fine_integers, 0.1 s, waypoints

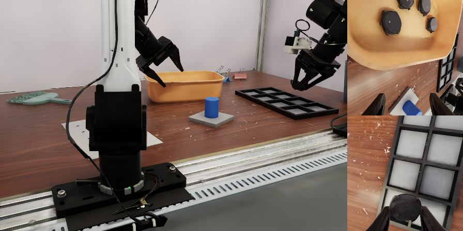R 180 -249 75, 42 20 -88, 15 -98 -15, 39. L 356 56 97, 8 -63 -77, -10 -78 62, 59. Camera -429 419 266, 86 -41 -32, -43 -90 0
17961,-24949,7463,-28795,-1674,-6627,3886,35559,5612,9674,24573,-955,1407,5892

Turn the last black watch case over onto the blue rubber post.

19676,-21335,9463,-26996,-3243,-8257,3136,33324,5566,14674,21367,-892,1698,6010
